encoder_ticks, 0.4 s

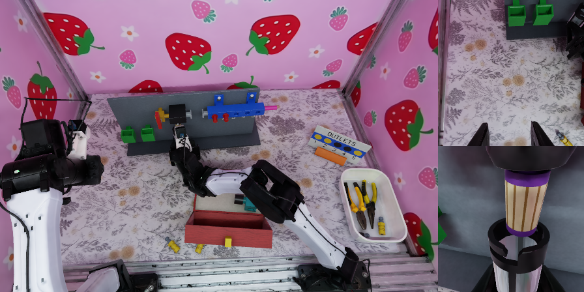R joints 54 144 95 31 38 12, 465 145 72, 94 24 -23, 24 -97 -3, 41. L joints 14 64 76 -71 7 12, 252 344 262, 49 0 -87, 0 -100 0, 39. Camera -90 42 874, 55 -4 -84, -5 -100 1
2661,3685,3125,2399,2475,2186,41,2202,2774,2913,1234,2125,2182,39

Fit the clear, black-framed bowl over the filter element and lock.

2656,3705,3111,2548,2478,2101,0,2202,2774,2913,1235,2125,2182,40
